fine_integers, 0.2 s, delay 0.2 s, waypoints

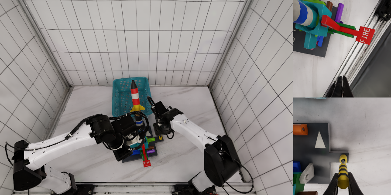R 281 -147 115, 25 5 -97, 21 -98 0, 15. L 118 28 202, -7 -24 -97, -86 -48 19, 0. Camera -123 -60 886, 65 0 -76, 0 -100 0
28127,-14693,11466,-30741,-3192,-4023,1531,11820,2786,20250,25062,-14388,870,0

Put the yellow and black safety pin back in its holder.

28127,-14693,11066,-30694,-3185,-4004,0,11782,2695,20333,25060,-14404,872,0
